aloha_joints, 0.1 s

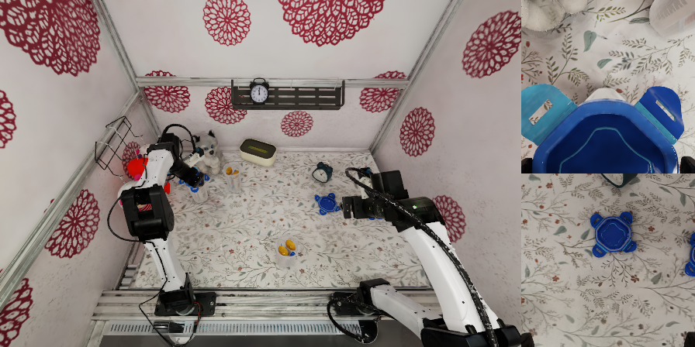R joints 8 60 69 -67 2 4, 248 -268 261, 57 5 -82, 9 -100 0, 92. L joints 9 116 103 -63 14 41, 447 338 151, 28 -19 -94, -56 -83 0, 93. Camera -130 53 879, 64 0 -77, 0 -100 0
[0.154, 2.023, 1.802, -1.101, 0.242, 0.717, 1.00, 0.137, 1.042, 1.203, -1.173, 0.028, 0.066, 0.99]

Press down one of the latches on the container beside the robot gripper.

[0.156, 2.032, 1.867, -1.175, 0.247, 0.716, 1.00, 0.137, 1.042, 1.203, -1.173, 0.028, 0.066, 1.00]
